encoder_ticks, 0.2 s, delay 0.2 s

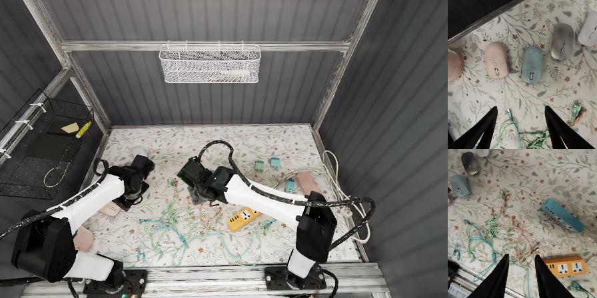R joints 57 95 82 -50 15 29, 252 11 182, 44 23 -87, 42 -91 -3, 41. L joints -18 83 56 -55 -27 -74, 276 294 107, 25 39 -89, 85 -53 1, 74. Camera -124 -63 885, 63 -1 -78, -2 -100 0
2699,3130,2983,1482,2223,2383,41,1845,2995,2687,1424,1746,1200,74

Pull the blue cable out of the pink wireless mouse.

2633,3041,2929,1406,2273,2467,42,1808,2958,2728,1394,1725,1269,74
